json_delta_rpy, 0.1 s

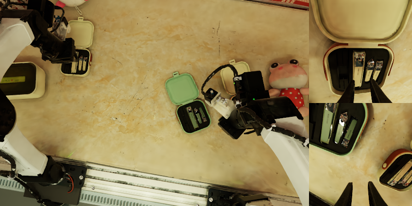R 254 -225 82, 0 1 -100, 82 -57 0, 23. L 391 332 46, 3 -15 -99, 18 -97 15, 23. Camera 153 -4 750, 18 3 -98, 16 -99 0

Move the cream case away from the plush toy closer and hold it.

{"right": {"position": {"x": -14.9, "y": 22.0, "z": 0.8}, "rotation": {"roll": 0.9, "pitch": -0.1, "yaw": 10.2}, "grip": 0.25}, "left": {"position": {"x": -7.8, "y": -5.0, "z": 3.0}, "rotation": {"roll": 1.3, "pitch": -0.9, "yaw": 8.0}, "grip": 0.20}}
